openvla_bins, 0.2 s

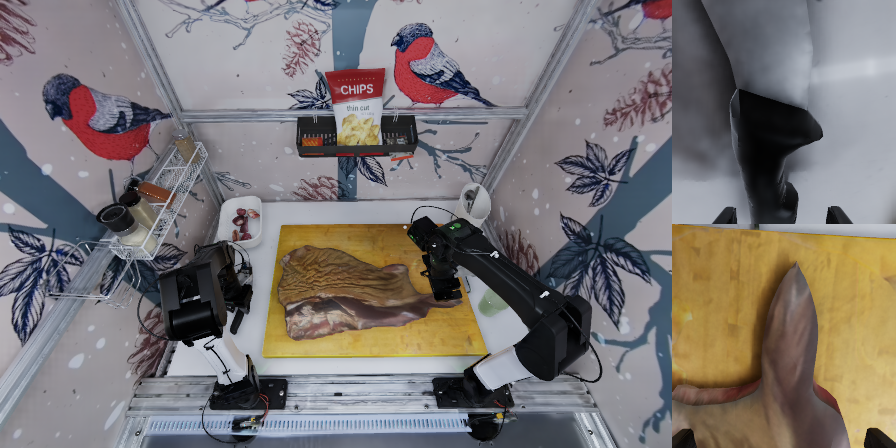R 294 169 770, 26 56 79, 9 80 -60, 84. L -309 276 874, 6 81 58, 99 3 -15, 43. Camera 876, -1 -65 -76

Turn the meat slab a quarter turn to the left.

128 128 128 128 128 128 255 133 101 115 135 137 135 118
